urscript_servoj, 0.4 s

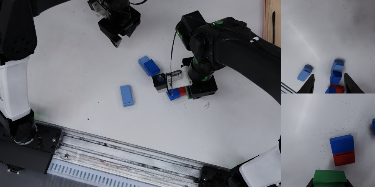R joints 38 93 65 -61 3 -78, 227 -135 92, 3 0 -100, 91 41 2, 47. L joints -31 116 99 -73 0 -92, 328 102 117, 0 1 -100, 87 -49 -1, 48. Camera -97 -71 720, 40 11 -91, 25 -97 -1
servoj([0.6584, 1.6289, 1.1328, -1.0573, 0.0454, -1.3527]) # right
rq_move(122) # right
servoj([-0.5406, 2.0195, 1.7324, -1.2810, -0.0017, -1.6065]) # left
rq_move(118) # left

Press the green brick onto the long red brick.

servoj([0.5604, 1.7528, 1.2585, -1.0168, 0.0330, -1.6766]) # right
rq_move(162) # right
rq_move(120) # left
